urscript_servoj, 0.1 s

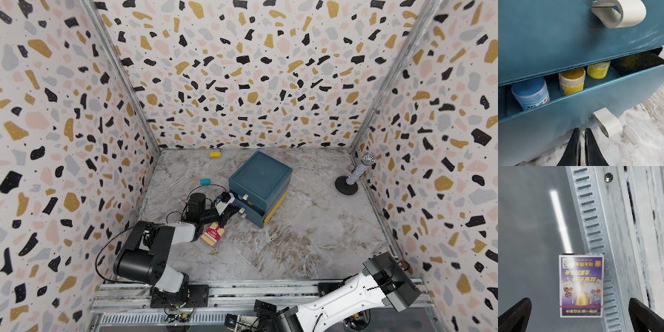R joints 111 96 65 -42 10 34, -102 42 73, 8 33 -94, 97 -24 0, 91. L joints -14 87 24 34 48 19, 298 105 99, 40 -86 -32, -89 -45 8, 7. Camera -121 67 885, 64 -2 -77, -1 -100 1
servoj([1.9447, 1.6822, 1.1402, -0.7319, 0.1820, 0.5937]) # right
rq_move(9) # right
servoj([-0.2439, 1.5212, 0.4196, 0.5853, 0.8448, 0.3299]) # left
rq_move(236) # left

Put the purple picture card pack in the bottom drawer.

servoj([1.9540, 1.7304, 1.0304, -0.5653, 0.1903, 0.5998]) # right
rq_move(7) # right
servoj([-0.2797, 1.5896, 0.4924, 0.6984, 0.7712, 0.2915]) # left
rq_move(238) # left
